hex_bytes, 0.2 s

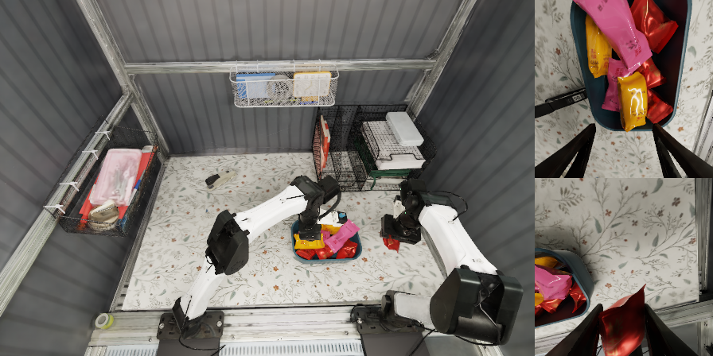R 398 746 346, 4 99 11, 96 0 -29, 49. L 130 751 382, 14 99 6, -5 7 -100, 74. Camera 879, -2 78 63, 100 2 0

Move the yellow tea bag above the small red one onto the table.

8008037FC800800800E8B83D81480E7C98138402A2
